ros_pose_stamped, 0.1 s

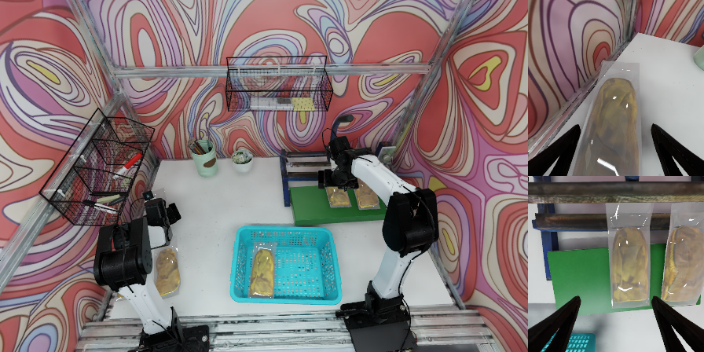R 412 -283 142, 34 -7 -94, -16 -99 2, 92. L 441 399 49, 76 33 -57, 39 -92 0, 92. Camera -142 52 880, 65 -8 -75, -13 -99 -1
right_pose: {position: {x: 0.4121, y: -0.2826, z: 0.1417}, orientation: {x: 0.981, y: -0.076, z: 0.177, w: 0.024}}
right_gripper: {position: 0.0916}
left_pose: {position: {x: 0.4412, y: 0.3995, z: 0.0486}, orientation: {x: -0.867, y: -0.177, z: -0.456, w: 0.096}}
left_gripper: {position: 0.0922}

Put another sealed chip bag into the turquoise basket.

right_pose: {position: {x: 0.4274, y: -0.2923, z: 0.1327}, orientation: {x: 0.981, y: -0.056, z: 0.185, w: 0.009}}
right_gripper: {position: 0.0922}
left_pose: {position: {x: 0.4412, y: 0.3994, z: 0.0485}, orientation: {x: -0.867, y: -0.176, z: -0.456, w: 0.095}}
